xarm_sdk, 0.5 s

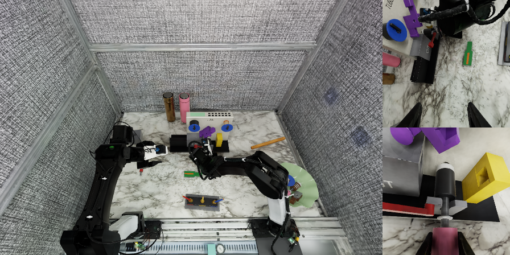R 369 -41 50, 80 -17 -58, -1 -96 27, 28. L 249 208 243, 36 -61 -71, -92 -13 -36, 55. Camera -118 64 887, 63 0 -78, -1 -100 -1
right.set_servo_cartesian([369.3, -41.0, 50.4, 154.9, -50.1, 19.2])
right.set_gripper_position(254)
left.set_servo_cartesian([249.2, 208.5, 242.8, -152.9, -37.4, -99.5])
left.set_gripper_position(501)

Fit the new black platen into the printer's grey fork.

right.set_servo_cartesian([379.5, -41.0, 51.4, 154.8, -49.9, 19.1])
right.set_gripper_position(0)
left.set_servo_cartesian([249.3, 208.5, 242.7, -152.9, -37.5, -99.5])
left.set_gripper_position(511)
